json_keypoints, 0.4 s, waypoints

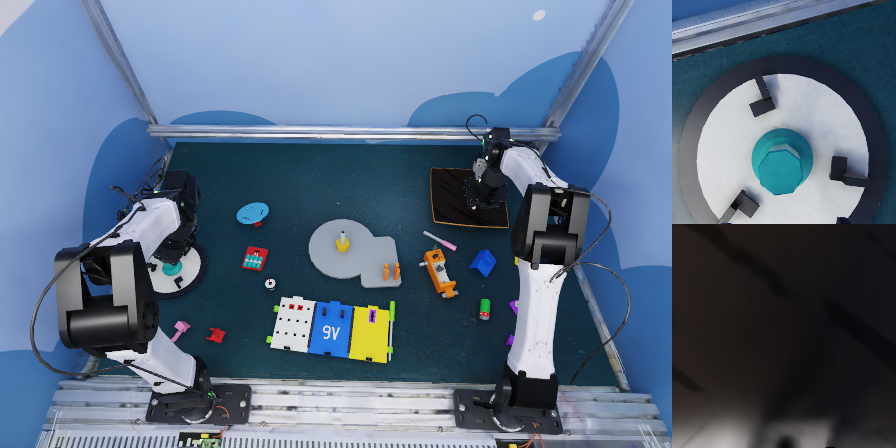R 515 -340 26, 18 -2 -98, -7 -100 1, 28. L 308 427 97, 12 49 -86, 97 -24 -1, 41. Camera -123 27 847, 57 2 -82, 2 -100 0
{"right": {"points": [493.2, -338.2, 143.6, 516.3, -316.4, 25.4, 513.0, -364.2, 25.7]}, "left": {"points": [294.0, 367.8, 200.3, 337.5, 419.2, 96.4, 278.5, 433.9, 96.7]}}

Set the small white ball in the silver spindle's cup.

{"right": {"points": [492.4, -338.3, 142.3, 514.7, -318.9, 24.0, 511.8, -361.8, 24.3]}, "left": {"points": [294.0, 367.9, 200.2, 338.0, 419.2, 96.3, 277.8, 434.2, 96.7]}}
